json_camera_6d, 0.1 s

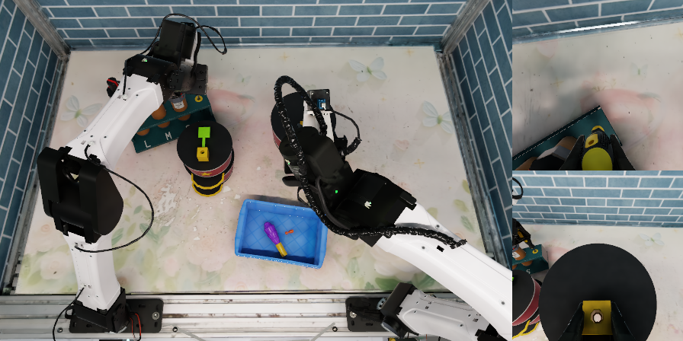R 93 -76 644, -5 -61 79, 100 -6 1, 22. L -152 -223 850, 8 -23 97, 99 11 -6, 25. Camera 845, -1 -37 -93
{"right": {"position": [0.093, -0.076, 0.644], "rotation": [-0.042, -0.786, -0.616, 0.998, -0.065, 0.015], "gripper": 0.022}, "left": {"position": [-0.152, -0.223, 0.850], "rotation": [0.091, -0.967, -0.238, 0.992, 0.108, -0.059], "gripper": 0.025}}

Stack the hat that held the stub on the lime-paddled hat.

{"right": {"position": [0.093, -0.076, 0.644], "rotation": [-0.042, -0.787, -0.616, 0.998, -0.066, 0.016], "gripper": 0.011}, "left": {"position": [-0.152, -0.222, 0.848], "rotation": [0.090, -0.966, -0.244, 0.992, 0.108, -0.060], "gripper": 0.016}}
